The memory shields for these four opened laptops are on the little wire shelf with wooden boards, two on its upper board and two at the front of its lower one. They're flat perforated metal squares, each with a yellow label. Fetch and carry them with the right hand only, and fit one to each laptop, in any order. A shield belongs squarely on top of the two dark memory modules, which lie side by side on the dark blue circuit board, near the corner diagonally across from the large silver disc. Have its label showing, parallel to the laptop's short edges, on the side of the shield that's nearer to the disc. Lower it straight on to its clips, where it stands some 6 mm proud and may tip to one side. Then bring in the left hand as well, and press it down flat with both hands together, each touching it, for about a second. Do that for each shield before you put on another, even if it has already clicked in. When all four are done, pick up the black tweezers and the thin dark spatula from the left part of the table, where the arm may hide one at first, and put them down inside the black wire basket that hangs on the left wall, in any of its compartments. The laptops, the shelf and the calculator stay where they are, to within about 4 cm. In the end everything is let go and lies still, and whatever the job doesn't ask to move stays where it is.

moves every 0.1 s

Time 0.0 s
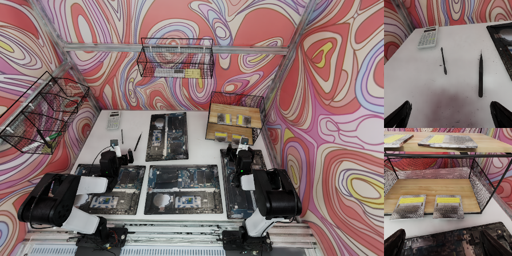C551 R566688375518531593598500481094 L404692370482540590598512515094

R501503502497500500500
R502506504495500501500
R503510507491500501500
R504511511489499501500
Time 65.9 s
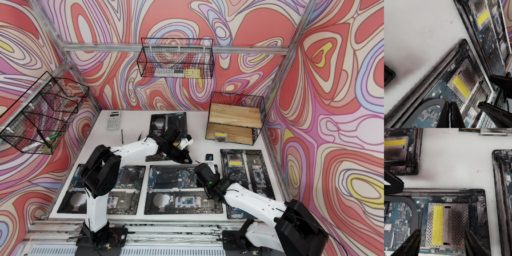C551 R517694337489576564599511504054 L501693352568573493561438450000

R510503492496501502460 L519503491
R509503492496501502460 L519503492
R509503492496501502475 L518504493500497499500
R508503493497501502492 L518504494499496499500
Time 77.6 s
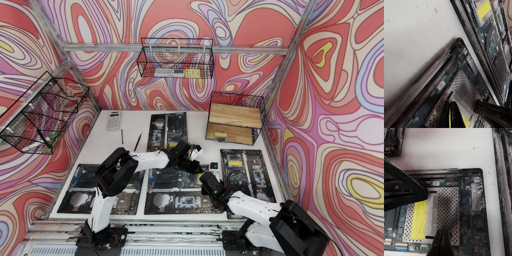C551 R522705332487577563599513503000 L515706345572569494558435450000

R499465504496501500500 L496461498498498505500
R497462506 L497453498499499504500
R499473503 L501453499
R500484501 L505454501503500496500
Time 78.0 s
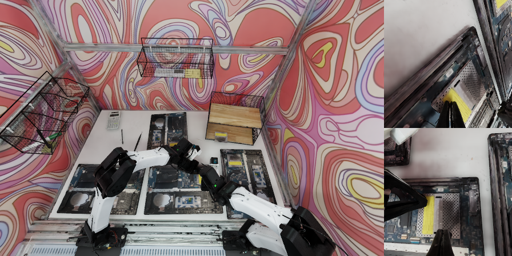C551 R522697333488579560599513503000 L511706343563577491567440455000

R500489501 L509454503505501493500
R498488504 L512454505506501491500
R497486506502501502500 L513454506506501490500
R496485507503501503500 L514453506507501490500
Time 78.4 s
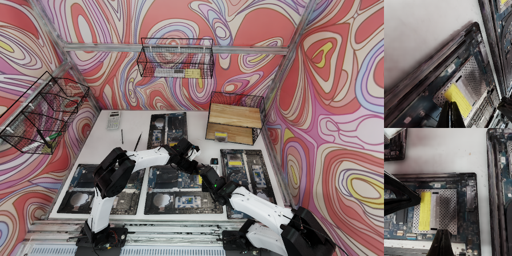C551 R522698332489580558599512502000 L510705342562578490568441456000

R496486507503501503500 L514455507507501490500
R497490505502501502500 L514459507507501490500
R504494507503502501500 L504471510505500492500
R510496511504502499500 L493487511502499495500
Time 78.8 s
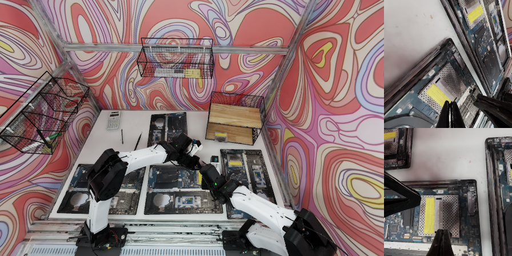C551 R522694334489579561599514501000 L513694344567574495563439452000

R516495517507503498500 L482499515501498498500
R517494521509502497500 L474503518501497499500
R519493527510501496500 L466504522502497500500
R520494531511501495500 L462504521502497500500
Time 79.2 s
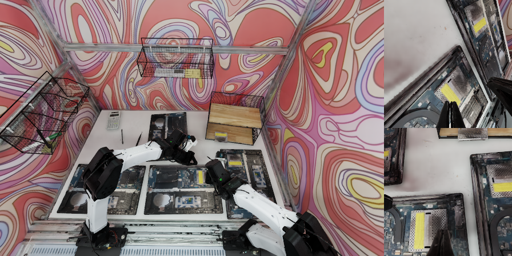C551 R529691341493574567599513496000 L506692351569573500565439454000

R518495533510500495500 L463504520502498501500
R514497533509499494500 L463506517501499501500
R510497536509499494500 L462507516501499502500
R508493540510499495500 L461508516500499502500
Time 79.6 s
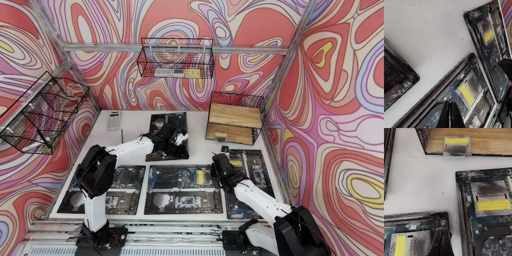C551 R536692350500571571599507493000 L495691360568573506567441456000

R505489545511499496540 L461508515500499502500
R504487548512499497540 L462508514500499502500
R503490547511498497540 L463506515500499501500
R503493544510498497540 L463505516501499501500
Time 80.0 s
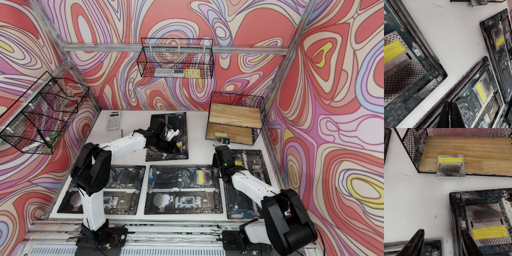C551 R540691363505566575599504491056 L483692368567574510570442458000

R503497544509499497540 L463503517501499501500
R503500544509499497527 L465502518501499500500
R503505542509499497512 L466500519502499500500
R504509539508499498505 L465502520502499500500
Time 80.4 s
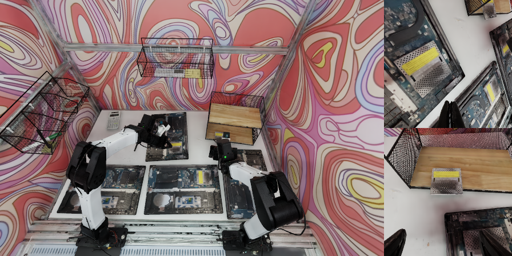C551 R543693375508562578599501489092 L472690375566574515573444460000

R503512537508498498500 L465505519501499501500
R503514537508498499500 L466507519500499501500
R501512532507498499500 L467511518499499501500
R499509527506498499500 L469516516497500501500
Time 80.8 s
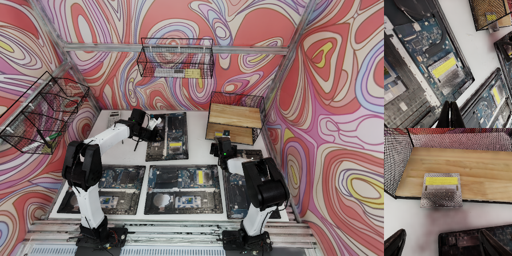C551 R546700384510561579599500488093 L461686384565573523575446461000

R497504521506497500500 L476521511495500501500
R497502518505498500500 L480523508495501501500
R498504514504498500500 L484522505495501501500
R498505512503498499500 L485520505496501500500
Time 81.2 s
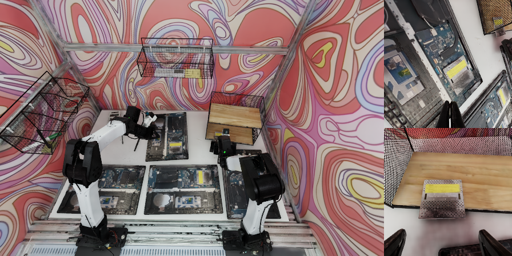C551 R546701388509559581599500489093 L455686388563574524576447462000

R498505510503498499500 L486519505496501500500
R498504507502498499500 L488520504496501500500
R498502506502498499500 L490521503495501500500
R498502505 L491521502495501500500
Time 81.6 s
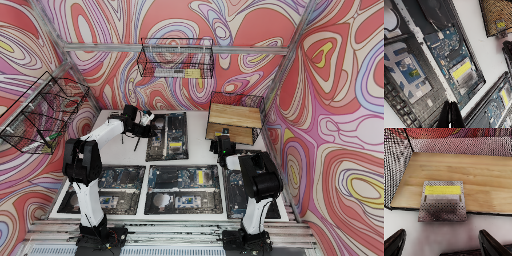C551 R546702389509558581599500489093 L452685390562574525577448462000

R498502504 L490521503495501500500
R498503504 L490521503495500499500
R498503504 L492521502496501499500
R499503503 L495521500495501499500
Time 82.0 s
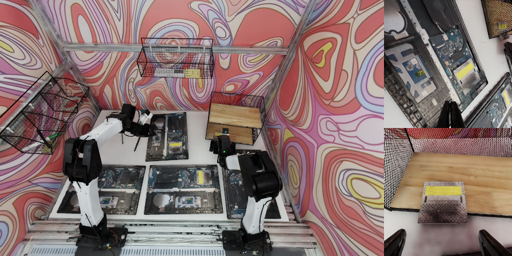C551 R545702390508558581599500490093 L449685391562574526577448463000

R499501502 L497521499495501499500
L498521499495501499500
L498521498495501499500
L498521499495501499500
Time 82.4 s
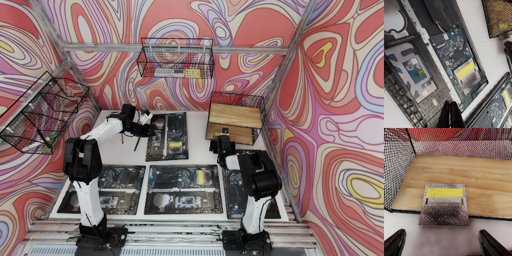C551 R545702391508557582600499491093 L449687391562574525577448463000

L498519499496501499500
R500502499 L498512499
L500503499
hold
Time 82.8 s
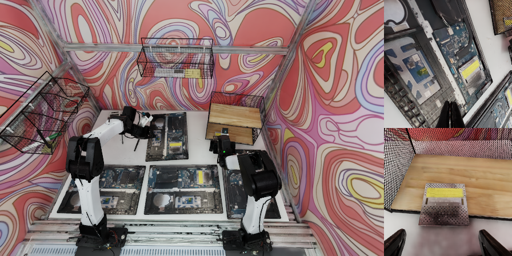C551 R545702391508557582600499491093 L449691391563575522576446465000

hold
hold
R501502501
R501504504
R501506508500501501500
